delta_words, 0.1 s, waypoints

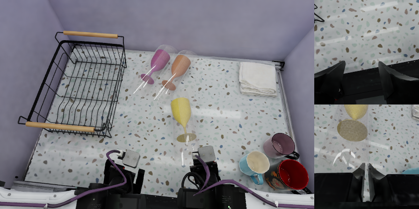R 150 711 140, -4 44 90, 97 -19 14, 8. L -102 733 88, 20 70 68, 96 1 -29, 72. Camera 867, 0 90 44, 100 0 0

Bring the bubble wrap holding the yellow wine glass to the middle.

R left 29 up 10 near 21 tipaway 3 cw 3 tipleft 10 close 8 L left 1 up 1 away 1 tipaway 0 open 1
